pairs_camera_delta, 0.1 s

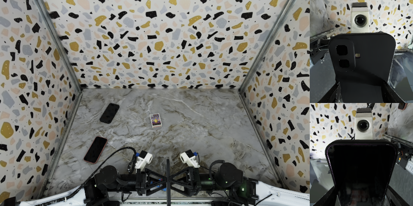R 60 278 602, -100 2 1, 2 66 75, 74. L 28 280 606, 100 -2 -4, -4 -65 -76, 59. Camera 889, 1 -65 -76

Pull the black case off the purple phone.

R: position x=+0 y=-2 z=+0 rotation rx=+0.3 ry=-0.6 rz=+0.7 grip=-18 | L: position x=-1 y=-2 z=-2 rotation rx=+0.2 ry=+0.1 rz=-0.4 grip=+1
